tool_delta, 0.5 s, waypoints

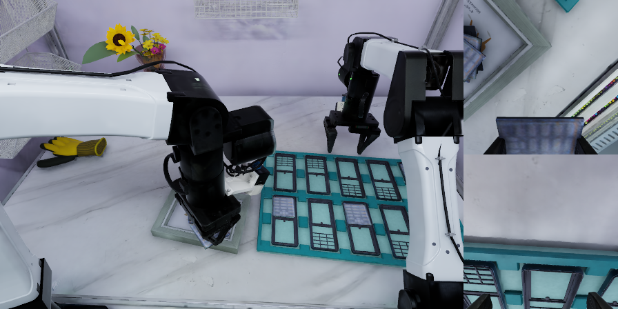R 281 509 563, -6 98 -20, 100 5 -9, 69. L -49 432 283, -1 100 -1, 56 0 -83, 51. Camera 558, -2 68 73, 100 2 0

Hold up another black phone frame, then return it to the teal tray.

R491504502498492507501 L501500500500500500496
